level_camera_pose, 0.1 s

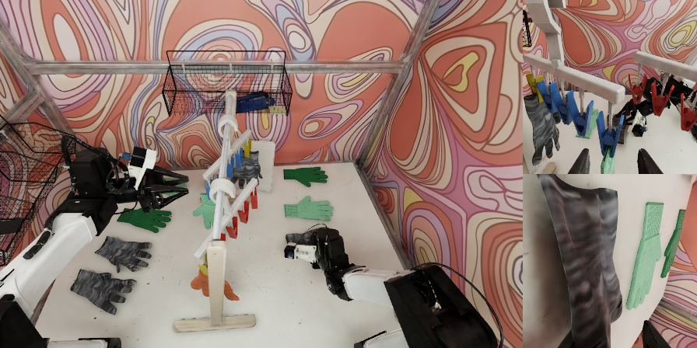R 201 760 401, -4 62 79, -3 -79 62, 46. L -174 465 386, 98 4 18, 18 -2 -98, 37. Camera 807, 2 74 68, 100 -3 0
R550690350496562579497421562046 L457616347598504518518498402037

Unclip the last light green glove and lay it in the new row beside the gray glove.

R548689340495572569503431573046 L457616347598504518518498402038
